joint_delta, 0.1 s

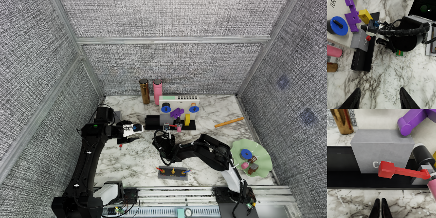R joints 60 126 66 21 54 34, 360 45 44, 93 -1 -37, -1 -100 -1, 3. L joints 2 66 67 -65 38 82, 249 209 243, 36 -61 -71, -92 -13 -36, 55. Camera -118 64 887, 63 0 -78, -1 -100 -1

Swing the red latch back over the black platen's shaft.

R495505506502497496499 L500500500500500500501
